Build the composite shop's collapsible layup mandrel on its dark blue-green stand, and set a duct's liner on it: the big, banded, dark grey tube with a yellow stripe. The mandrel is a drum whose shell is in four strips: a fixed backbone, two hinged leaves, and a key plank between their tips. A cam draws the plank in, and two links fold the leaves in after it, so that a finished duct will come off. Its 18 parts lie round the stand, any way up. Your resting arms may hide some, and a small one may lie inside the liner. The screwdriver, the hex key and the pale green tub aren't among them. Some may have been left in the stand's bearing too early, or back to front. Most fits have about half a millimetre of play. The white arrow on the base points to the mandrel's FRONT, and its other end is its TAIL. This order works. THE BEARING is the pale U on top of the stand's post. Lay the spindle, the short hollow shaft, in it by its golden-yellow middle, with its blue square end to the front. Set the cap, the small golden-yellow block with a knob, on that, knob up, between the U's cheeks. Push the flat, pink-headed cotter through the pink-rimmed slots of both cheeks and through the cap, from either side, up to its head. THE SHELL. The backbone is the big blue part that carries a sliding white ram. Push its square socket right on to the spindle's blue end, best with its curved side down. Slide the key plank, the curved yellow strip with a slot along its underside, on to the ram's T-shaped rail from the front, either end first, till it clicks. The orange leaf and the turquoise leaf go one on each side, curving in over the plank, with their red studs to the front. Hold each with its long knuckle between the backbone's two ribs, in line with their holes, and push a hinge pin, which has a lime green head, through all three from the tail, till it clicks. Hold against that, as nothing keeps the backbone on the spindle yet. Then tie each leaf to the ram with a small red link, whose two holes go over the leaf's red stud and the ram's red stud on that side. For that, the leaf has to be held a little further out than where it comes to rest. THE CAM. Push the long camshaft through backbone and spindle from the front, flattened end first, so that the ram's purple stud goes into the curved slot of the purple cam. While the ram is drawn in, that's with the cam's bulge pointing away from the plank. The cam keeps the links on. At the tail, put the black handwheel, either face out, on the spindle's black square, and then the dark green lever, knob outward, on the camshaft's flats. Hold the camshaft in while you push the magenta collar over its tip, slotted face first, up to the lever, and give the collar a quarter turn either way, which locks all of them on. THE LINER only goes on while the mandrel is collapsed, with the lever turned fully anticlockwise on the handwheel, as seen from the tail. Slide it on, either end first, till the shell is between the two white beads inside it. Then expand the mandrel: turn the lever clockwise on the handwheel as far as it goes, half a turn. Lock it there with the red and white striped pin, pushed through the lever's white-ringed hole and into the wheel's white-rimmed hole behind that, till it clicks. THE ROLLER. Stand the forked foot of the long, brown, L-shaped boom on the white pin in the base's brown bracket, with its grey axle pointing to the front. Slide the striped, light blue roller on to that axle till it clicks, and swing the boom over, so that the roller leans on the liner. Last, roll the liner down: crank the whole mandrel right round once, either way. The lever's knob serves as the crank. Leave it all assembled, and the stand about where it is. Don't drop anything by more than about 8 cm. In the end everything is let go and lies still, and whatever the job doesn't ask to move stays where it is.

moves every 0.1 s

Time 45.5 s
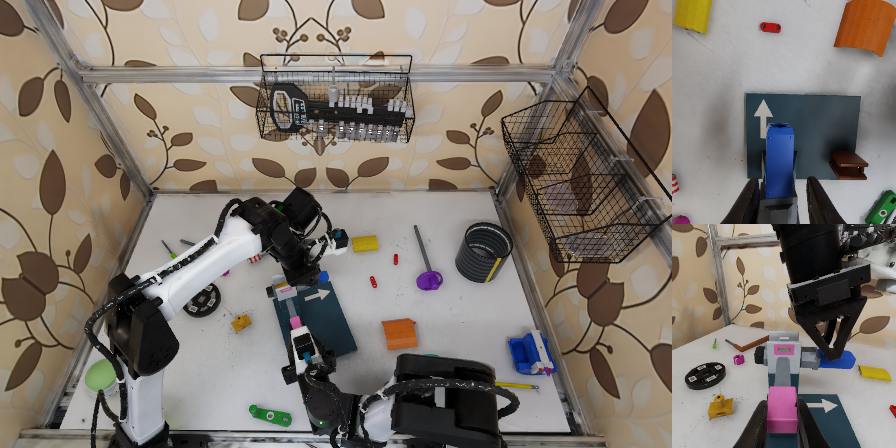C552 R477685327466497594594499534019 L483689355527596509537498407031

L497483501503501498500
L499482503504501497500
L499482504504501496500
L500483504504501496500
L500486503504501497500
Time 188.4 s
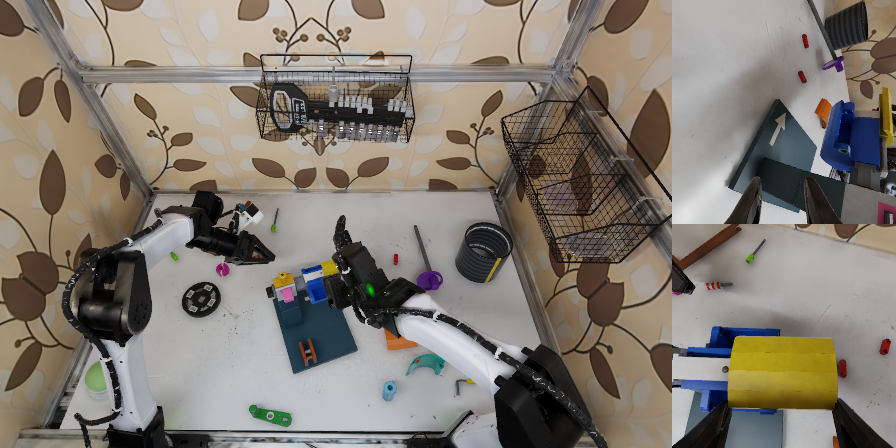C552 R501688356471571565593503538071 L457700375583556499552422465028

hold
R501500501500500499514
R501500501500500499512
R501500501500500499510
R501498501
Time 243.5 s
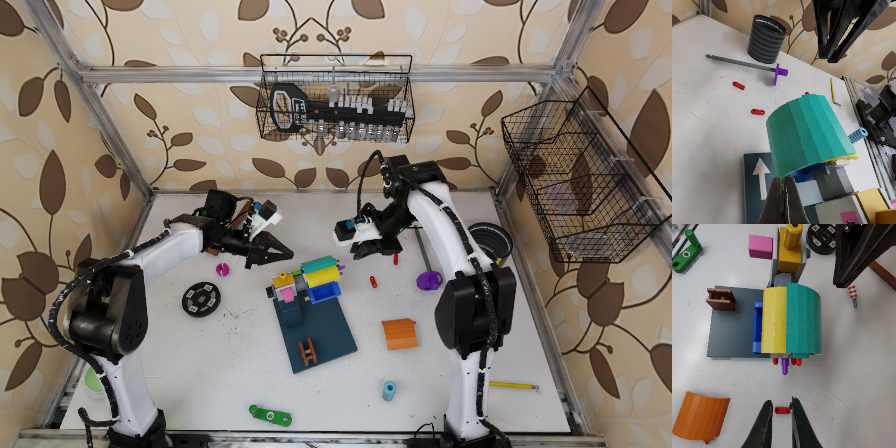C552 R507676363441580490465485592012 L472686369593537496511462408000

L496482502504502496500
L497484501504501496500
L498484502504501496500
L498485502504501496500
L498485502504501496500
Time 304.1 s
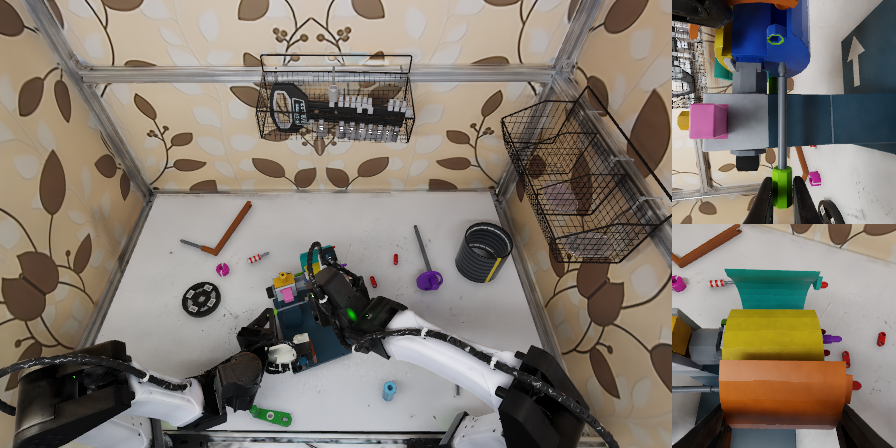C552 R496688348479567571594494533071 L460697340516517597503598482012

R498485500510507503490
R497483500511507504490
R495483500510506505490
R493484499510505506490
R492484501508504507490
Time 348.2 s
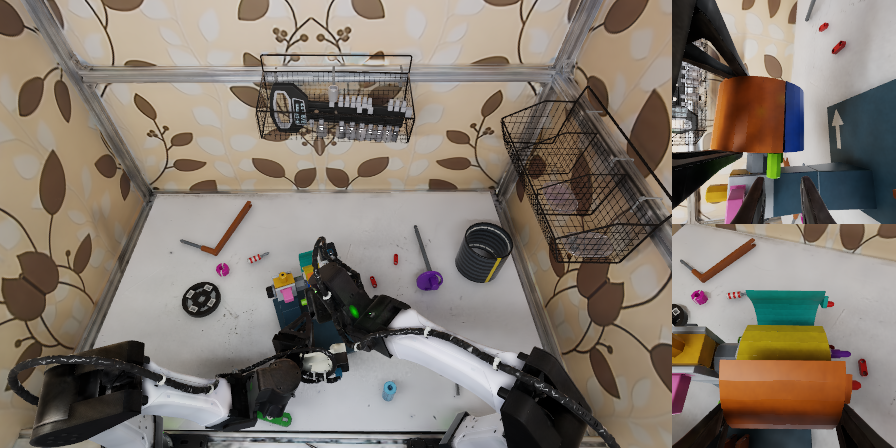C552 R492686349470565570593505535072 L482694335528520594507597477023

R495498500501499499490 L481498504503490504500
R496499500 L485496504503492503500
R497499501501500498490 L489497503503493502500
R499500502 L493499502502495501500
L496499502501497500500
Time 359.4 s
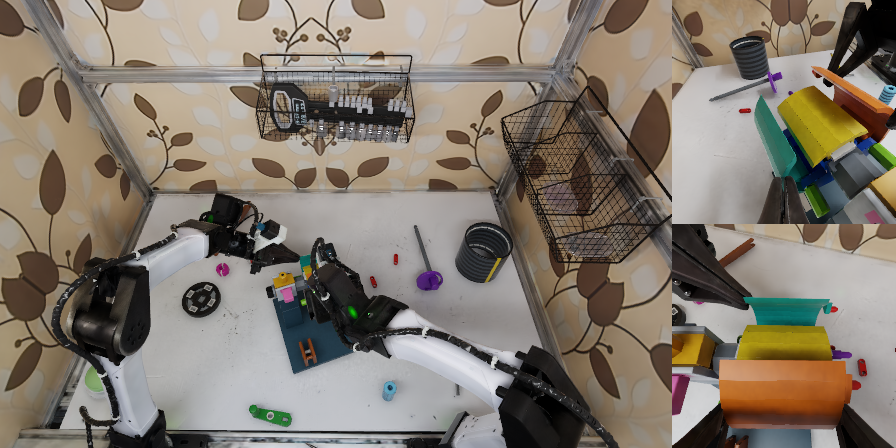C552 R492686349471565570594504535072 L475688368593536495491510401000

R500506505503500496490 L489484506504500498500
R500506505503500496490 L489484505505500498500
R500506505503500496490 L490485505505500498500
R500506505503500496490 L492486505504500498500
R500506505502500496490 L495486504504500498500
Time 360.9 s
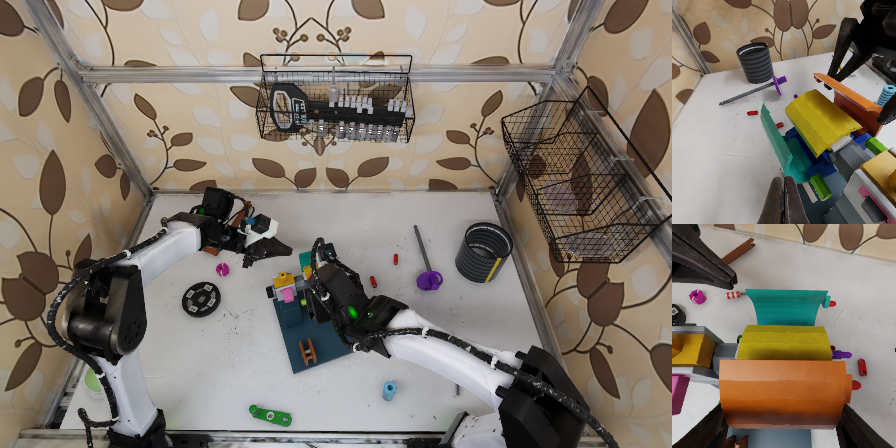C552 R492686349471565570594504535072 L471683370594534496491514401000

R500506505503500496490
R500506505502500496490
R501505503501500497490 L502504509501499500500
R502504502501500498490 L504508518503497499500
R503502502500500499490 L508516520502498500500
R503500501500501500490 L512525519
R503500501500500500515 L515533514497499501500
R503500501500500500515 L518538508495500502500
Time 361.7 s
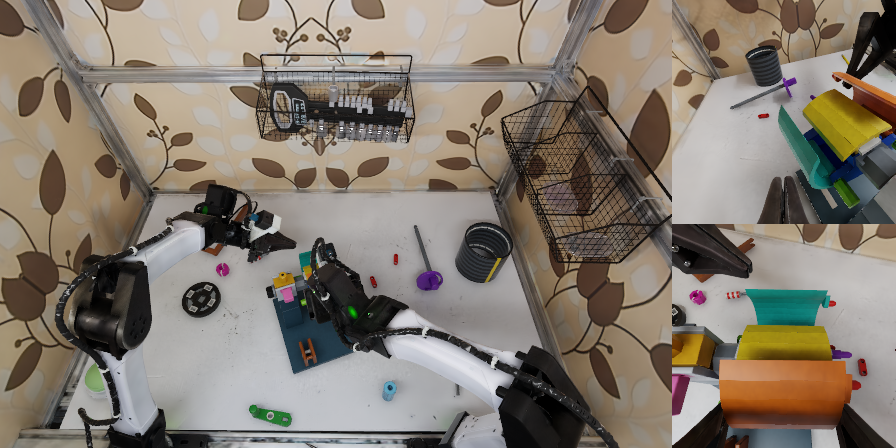C552 R491686348469565570593506536078 L474684375595532498492519402000

R506498497500501499514 L518534502494500502500
R515498496500503495500 L515533498494500503500
R518495491500504494500 L510529496494499503500
R521490486501503494500 L506527495493498504500
R522481483503503495500 L504525494493498504500
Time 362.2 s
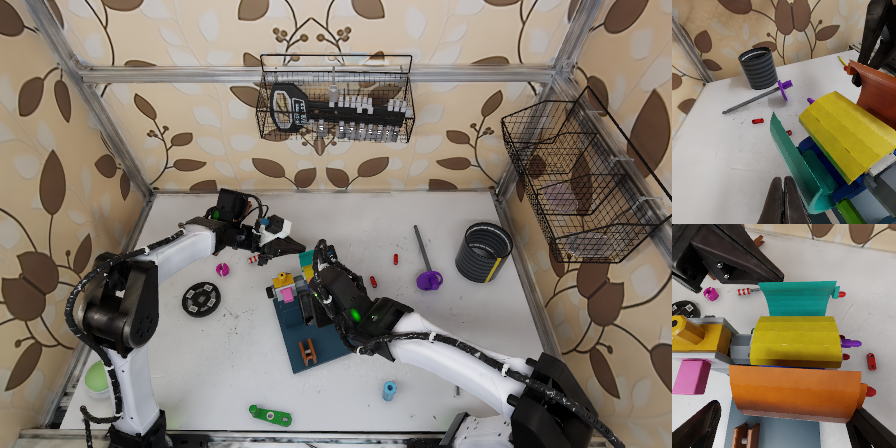C552 R491684345466566567592509537086 L479687373595531495489518402000

R522475480504503495500 L503520493494498504500
R520481487504504495500 L503516493495497504500
R526492501504508491500 L503512492496497504500
R538507517504514486500 L504507492498497503500
R541514520504516484500 L504503492499498503500
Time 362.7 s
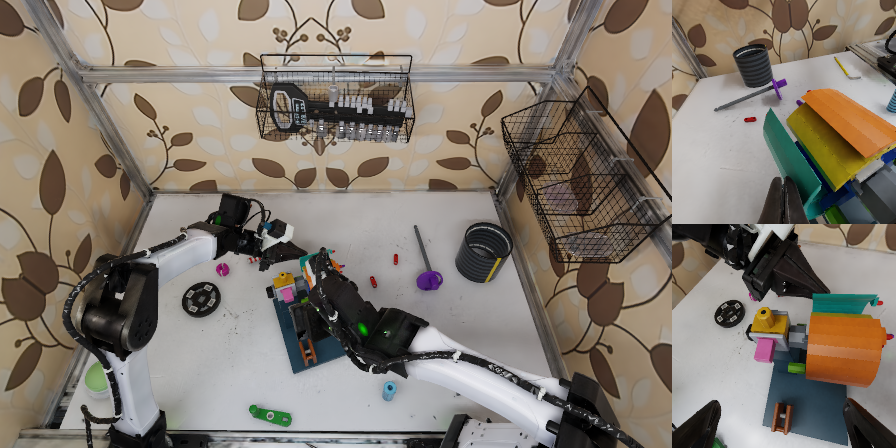C552 R485675334451562562586519548087 L480688370595532495489515402000

R541513521504516484500 L504504492499498503500
R541513522505516484500 L504506491498498503500
R538511520505515484500 L502510493497498503500
R531508516506513486500 L502511496497498503500
R524506513506510488500 L501512499498497503500
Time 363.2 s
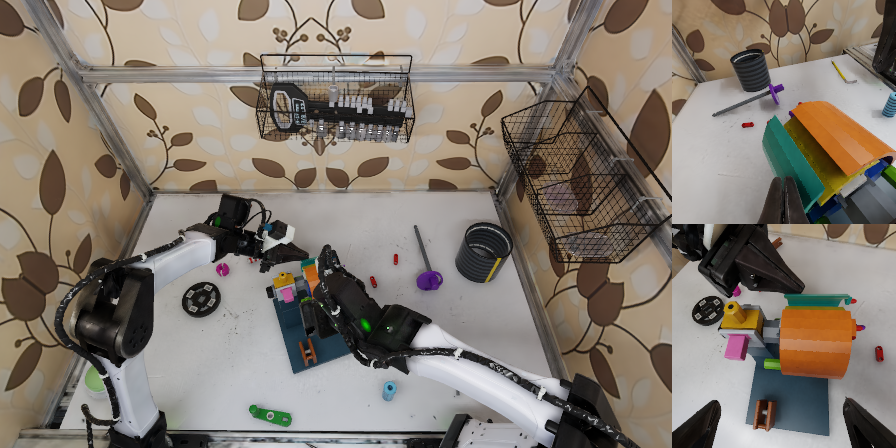C552 R491677337460565564590513542087 L481686368595531494489515402000

R519503511506509491500 L501512499498497503500
R515501510505507493500 L499512500497498504500
R511501508504506495500 L497510502497498504500
R508501506503505497500 L493506504497499504500
R505500504502503498500 L489503506498499503500
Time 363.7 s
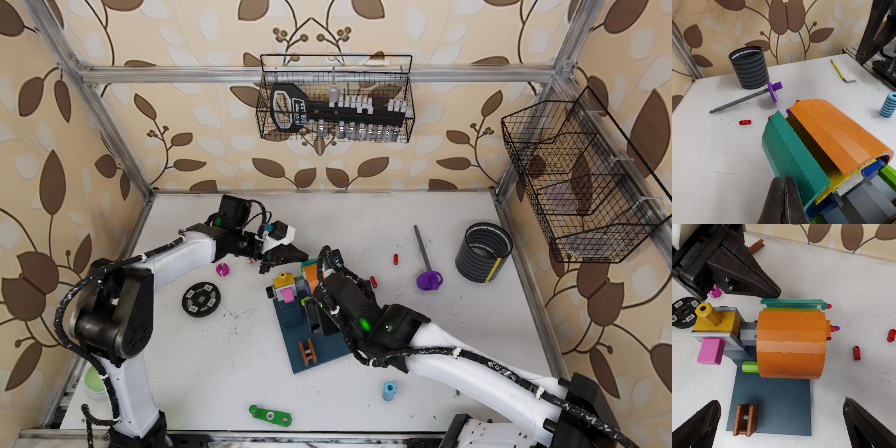C552 R495678339468565569593506537087 L481686367594533494489513401000

R502500502 L490503506
L488505505
L488506504
L489504504499500501500
L489503504
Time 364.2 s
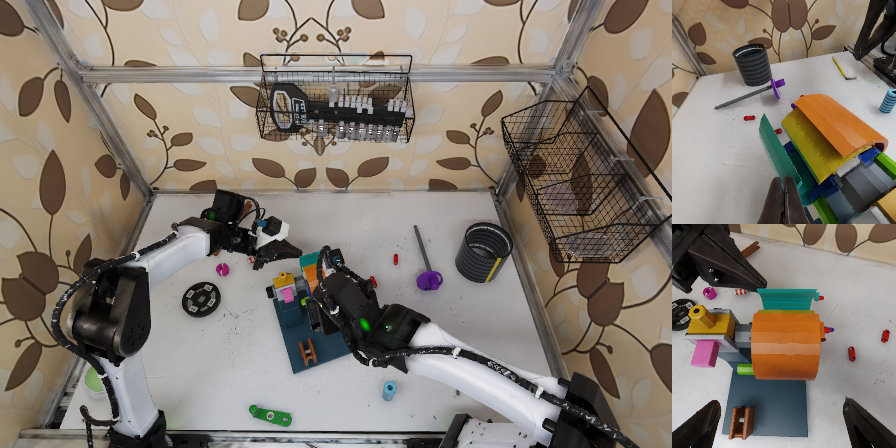C552 R495678340470565570593504536087 L477685369594534495490514401000

L490503504500500500500
L491502503
L492502502
L495502502
L497502501
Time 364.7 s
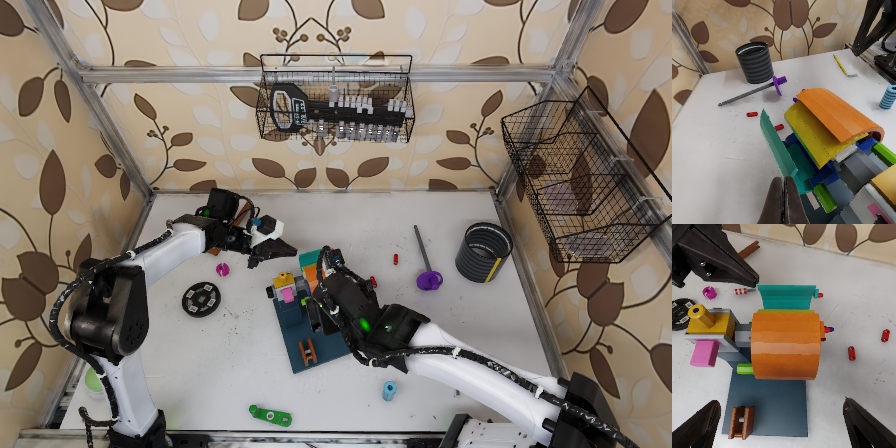C552 R495678340470565570593504536087 L474684370594535496490514401000

L498503501
L498503502
L498503502
L499503502
L499505501
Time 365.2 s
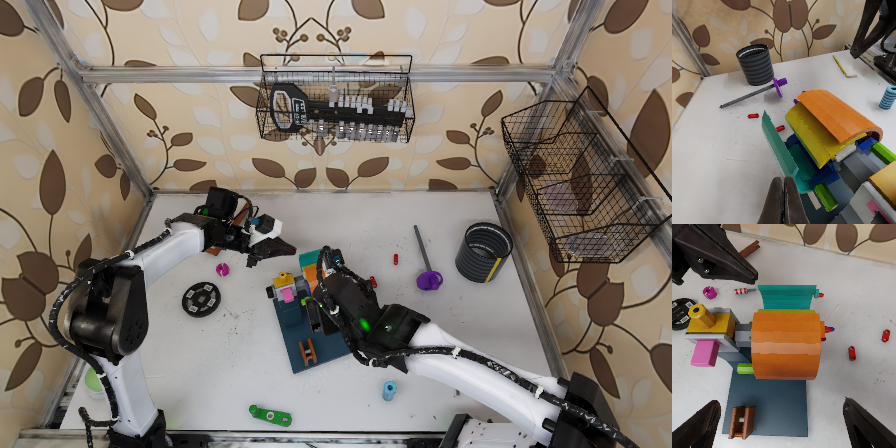C552 R495678340470565570593504536087 L474683370594534496490515402000

L500506501
L500506501
L500505501
L500503501
hold
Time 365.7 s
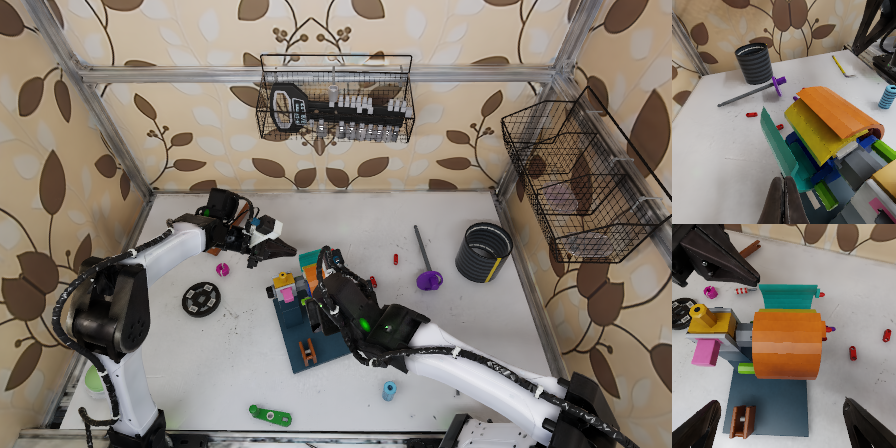C552 R495678339469565570593505537087 L474685370594534495490514402000

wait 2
R506502505498494499495 L488492497496493500514
R512504511496488497495 L477483494493487499514
R513504511496487496500 L474480491492486498511
R512503510496481495495 L472473485493484498515
R510504508496475494495 L473474479493484498515
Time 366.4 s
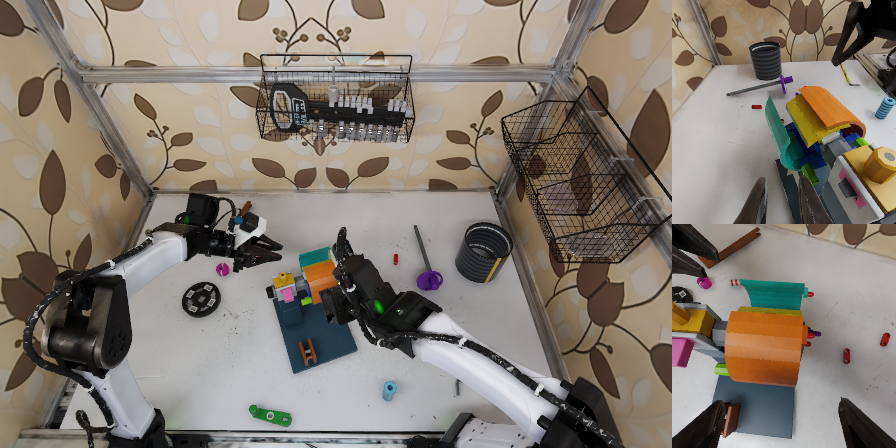C552 R501680345465569563589504545079 L465681367595532505503504400024

R506503504497478495500 L480484481493488499508
R507504505497477494495 L481493479491487499515
R505505506497473493495 L481501476489486500514
R509506511497471493493 L479514466485485500508
R512505514498470494495 L480514467486484500500
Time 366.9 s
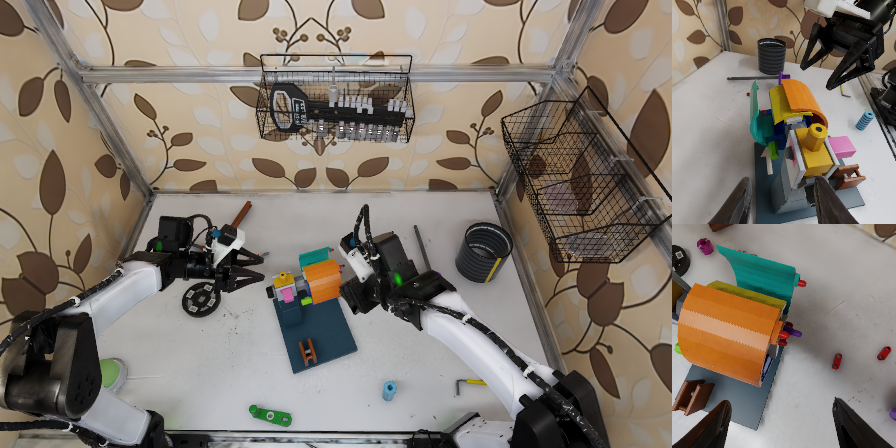C552 R508686351459576550577500563070 L457681355594532513518487402042

R504501506499474496500 L486510479491488501500
R501502504499474497495 L488516480491488501500
R503503506499473498495 L488521480491488502500
R502502506499476499500 L489522479491489502500
R508507510499476499500 L493511490496492502500
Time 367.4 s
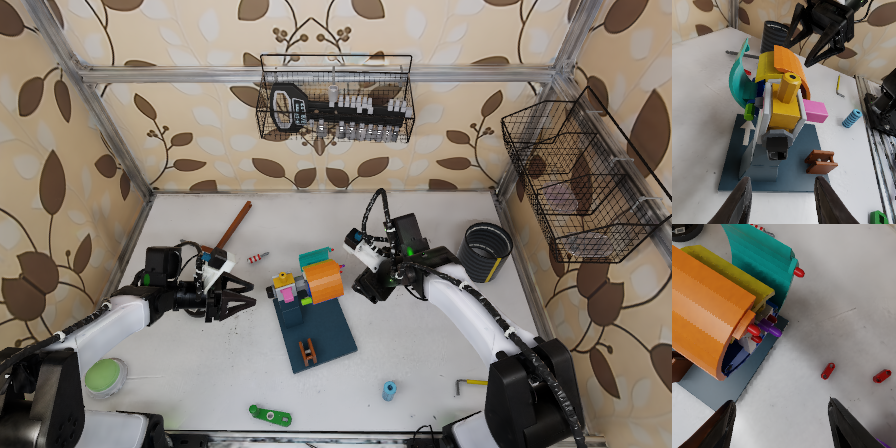C552 R513690357452580536559499581065 L452688345592534519529472408042

R508510509498472499500 L496502500500495502500
R509515513498469499493 L497501503502496502500
R511519515498468500493 L498501502502496502500
R510522512499467502500 L498501501502497502500
R509522510499466503500 L498502501502497502500
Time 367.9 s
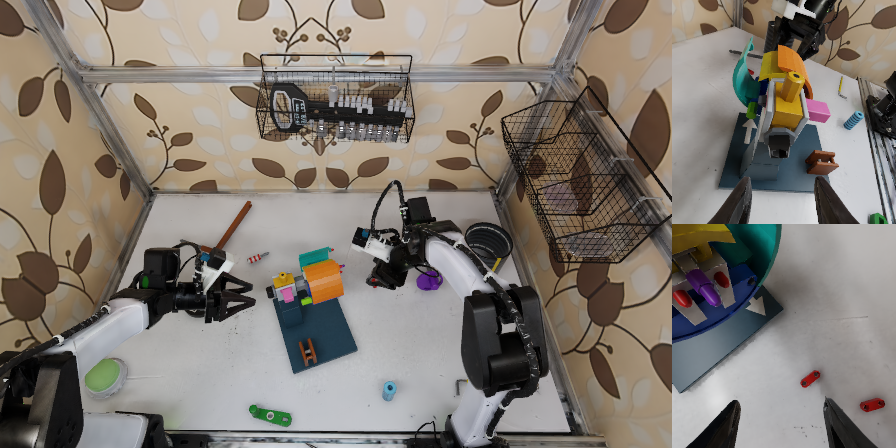C552 R519701367446582517532501595058 L452688345592534521531472409042

R508523510500466504500 L498501500502498502500
R508524509500466505500
R504514501499475505500
R503512497498476505500
R503509495498478505500
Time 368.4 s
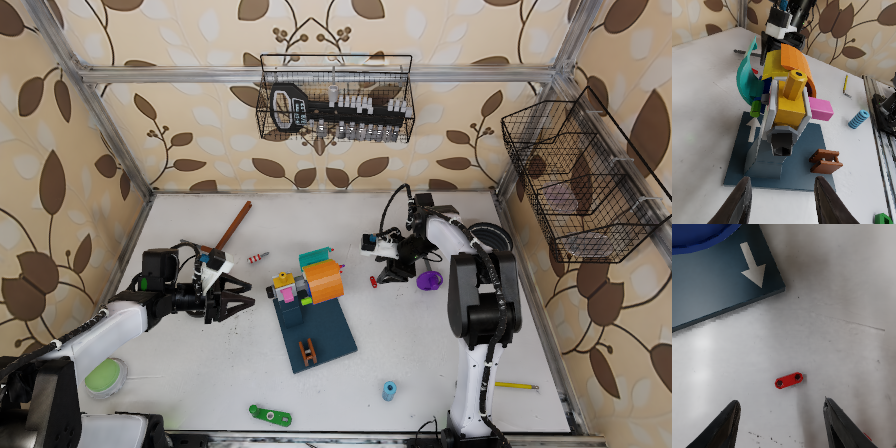C552 R523711375442582502500498600058 L451689345591535523533474409042

R503510500498479506500
R503508495496485505500
R503507491495487504500
R501503491495489504500
R501502494495490504500
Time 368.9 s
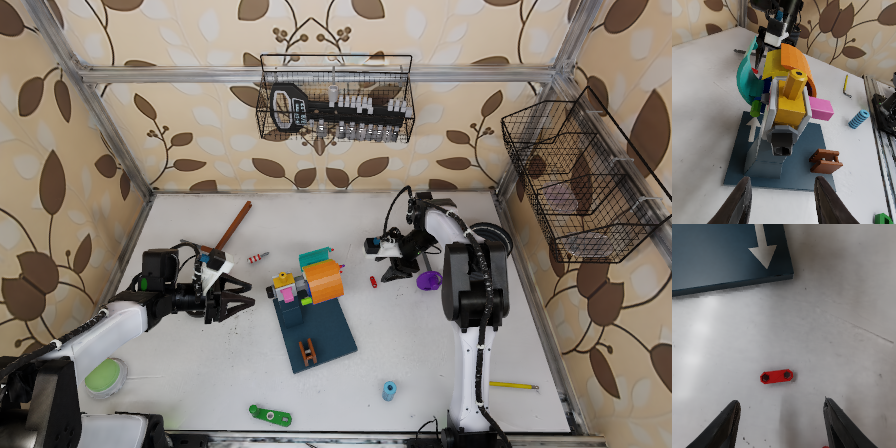C552 R525716378442581494483495598058 L451689345591535523533474409042

R502503494494491504500
R502503492494492504500
R502502491494493504500
R501502490494493504500
R501502492493494504500
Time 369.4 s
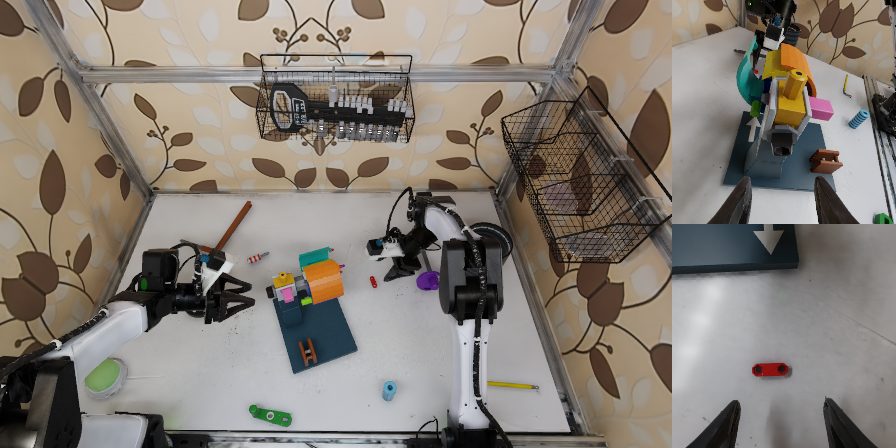C552 R527720380442581490474494596058 L451689345591535523533474409042

R500500491493495503500
R499498489493497503500
R499495486493498503500
R499495487493499503500
R499495487493500503500
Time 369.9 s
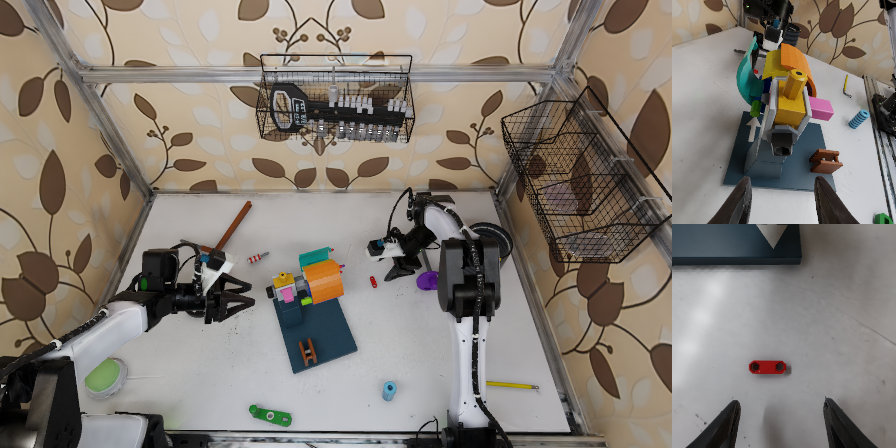C552 R527721381442581488471494596058 L451689345591535523533474409042

R499495487493500503500
R499495489493500503500
R498496490494500502500
R498497494496500501500
R499499496497500501500
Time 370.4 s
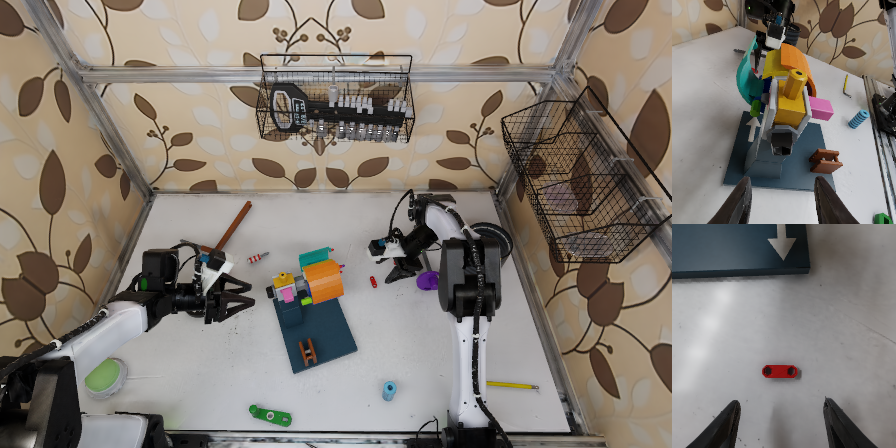C552 R527719378440578484471498596058 L451689345591535523533474409042

R499500498
hold
hold
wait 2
R496507502 L507501504501499500500
R492513503502500499500 L513502509501498500500
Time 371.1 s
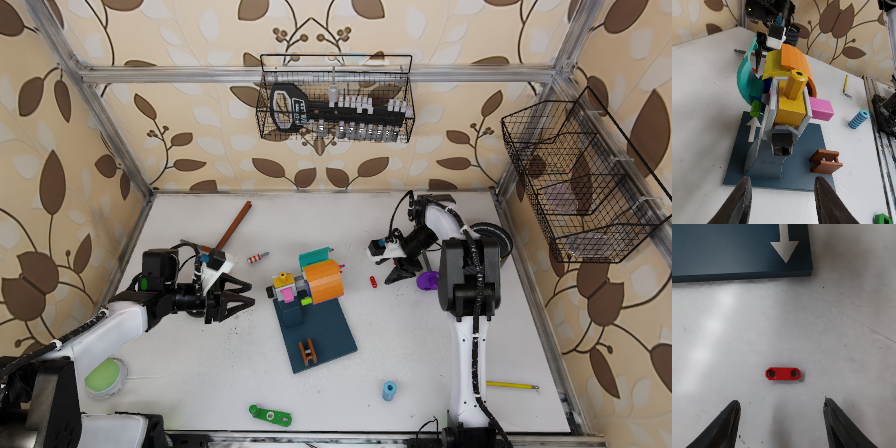C552 R527719378440578483471499596058 L452689345591535523533474409042

R489517501 L517505510
R487519499 L518508511
R486518496 L515510511500497501500
R487515498 L512509510500497501500
R490512498500501499500 L510508509501497501500
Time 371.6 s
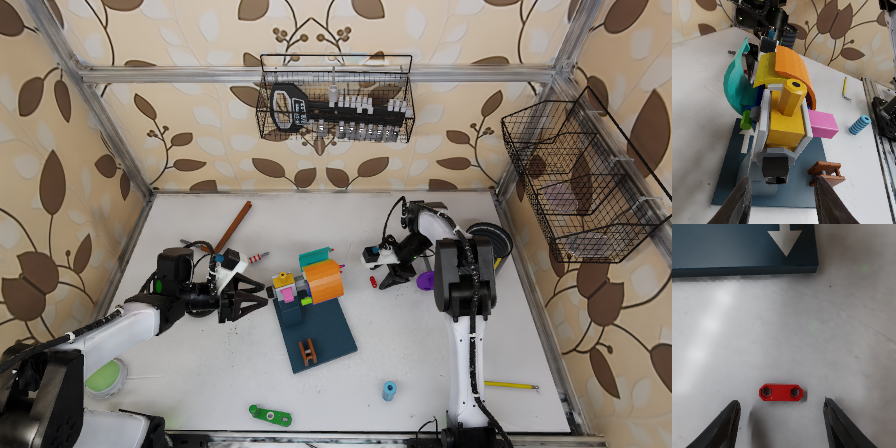C552 R523725377440578483470498595058 L459690346591534521531473409042

R492510497 L509508507500498501500
R494508497 L506507506
R495507497 L503505506
R496504498 L501504506501497502460
R496504498 L501504505501497502460
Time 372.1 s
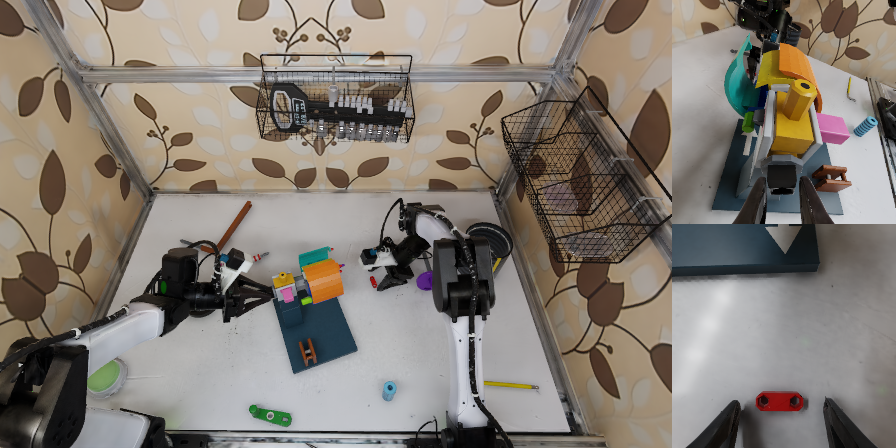C552 R522727377440578483471498596058 L460692347591535523533474409020

R496504498499501499460 L501503504504499502480
R496503497499500500460 L502502503507500503483
R497494497498500500461 L502502503510500504483
R499486496498500499468 L502502503512500505483
R500474497499500499468 L502502503513499505490
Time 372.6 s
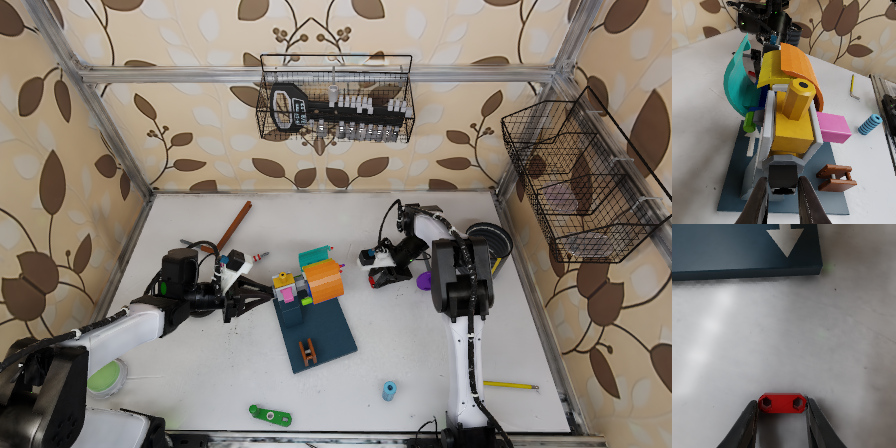C552 R521727375441578482471500596033 L460692348590535524533479408019

R500464501500500500468 L501502503513499505490
R500464504 L501502503511499505490
R500470504503500500490 L501501503511499505490
R501477500 L502501503511499505490
R500480500 L502501503513499506490
